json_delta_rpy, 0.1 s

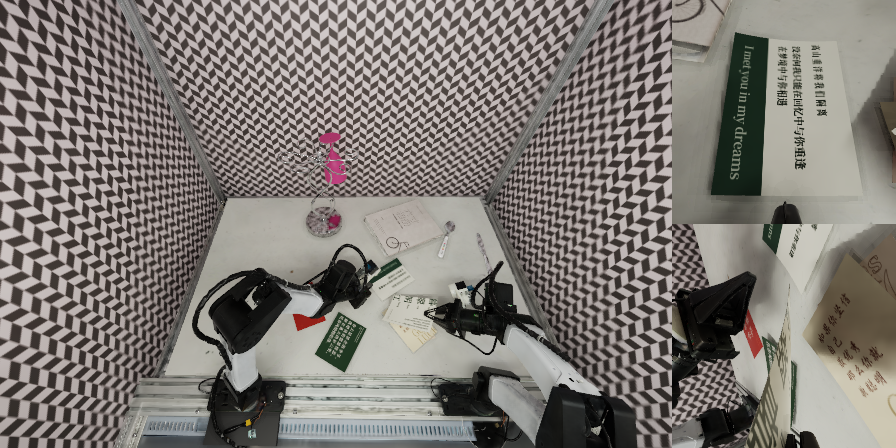R 194 -193 97, 33 81 -49, -23 -44 -87, 1. L 305 -33 47, 43 -68 -59, -84 -54 1, 0. Camera -99 52 871, 63 3 -78, 2 -100 -2

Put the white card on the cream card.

{"right": {"position": {"x": 1.6, "y": -1.8, "z": -6.4}, "rotation": {"roll": -0.1, "pitch": -0.6, "yaw": 0.1}, "grip": 0.00}}
